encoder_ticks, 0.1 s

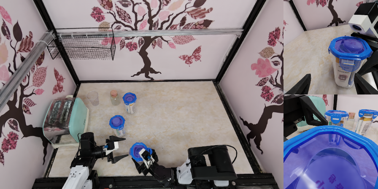R joints 87 110 26 70 42 8, 132 74 87, 71 68 -19, 70 -72 4, 76. L joints 1 41 6 -4 73 50, 153 147 132, 24 -95 -19, -96 -20 -21, 76. Camera -124 55 875, 64 0 -77, -2 -100 -1
3041,3303,2340,2845,2529,2134,76,2057,2513,2116,1998,2878,2617,76

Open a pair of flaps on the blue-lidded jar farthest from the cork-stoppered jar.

3031,3306,2337,2871,2579,2145,64,1985,2635,2177,1999,2872,2613,72
